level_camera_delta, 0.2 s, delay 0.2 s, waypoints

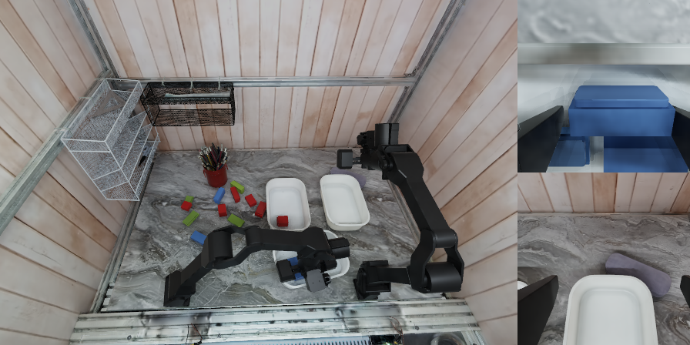R 339 599 565, -2 67 74, 100 0 3, 86. L 150 843 261, 0 100 0, -97 0 -24, 71. Camera 875, 0 77 64, 100 0 0

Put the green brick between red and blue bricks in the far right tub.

R512464481500500500500 L444433545500484500476
